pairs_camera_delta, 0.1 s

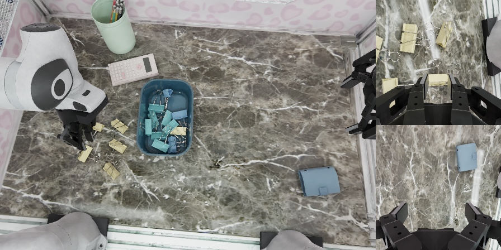R 316 -35 470, -1 27 96, -6 96 -27, 85. L -295 46 693, -4 71 70, -30 66 -69, 30. Camera 754, 0 -28 -96

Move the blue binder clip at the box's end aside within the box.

L: position x=+0 y=+2 z=-1 rotation rx=+0.2 ry=+0.1 rz=+0.0 grip=+1
